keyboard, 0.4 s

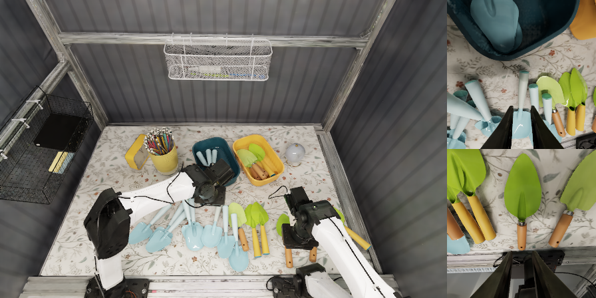R 234 802 231, 0 100 0, 100 0 -6, 33. L -31 800 387, 15 96 23, 98 -13 -13, 29. Camera 893, 0 79 62, 100 0 0

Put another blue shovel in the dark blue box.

R> a2 f48 w3 i1 z3 L> d6 f29 s30 i2 e3 j5 x1
